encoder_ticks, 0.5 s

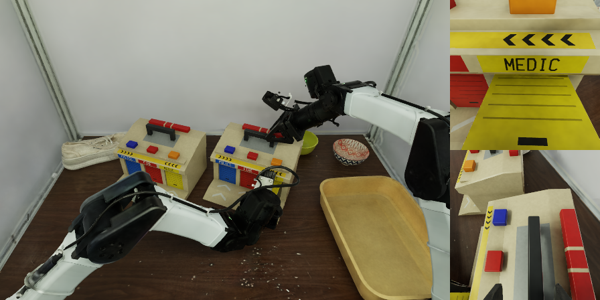R joints 19 124 114 -42 -35 -34, 488 -128 193, 29 70 -65, 92 -40 -3, 41. L joints -63 141 93 22 -37 -17, 370 -108 52, 86 -36 -37, -39 -92 -1, 44. Camera -177 16 669, 78 -1 -63, -1 -100 0
2265,3462,3343,1574,1645,1657,41,1330,3656,3106,2294,1632,1859,44

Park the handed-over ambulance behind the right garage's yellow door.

2276,3503,3365,1607,1659,1672,40,1344,3685,3158,2267,1669,1868,0
